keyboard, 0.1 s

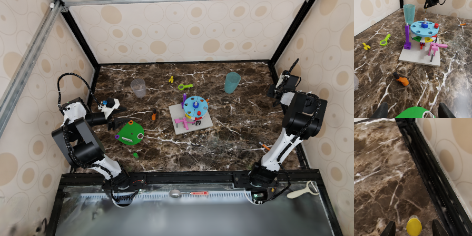R 533 861 627, 25 69 68, 94 0 -34, 45. L -251 742 415, 85 38 36, 40 0 -92, 58. Camera 923, -2 88 47, 100 2 0

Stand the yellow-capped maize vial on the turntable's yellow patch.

-
